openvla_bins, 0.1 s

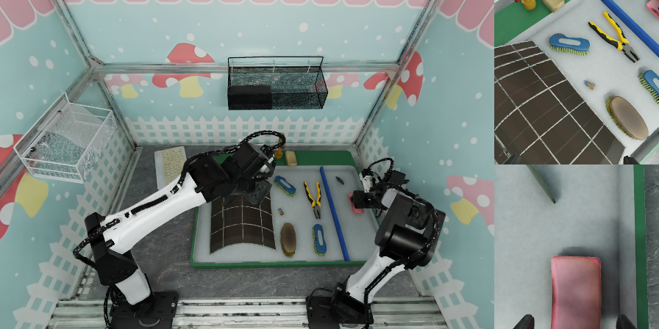R 460 141 959, -3 12 99, 100 -2 3, 56. L 31 62 701, 40 12 91, 76 51 -40, 64. Camera 878, 2 -64 -77

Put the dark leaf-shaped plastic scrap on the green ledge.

127 119 131 127 123 120 155 128 128 128 128 128 128 177
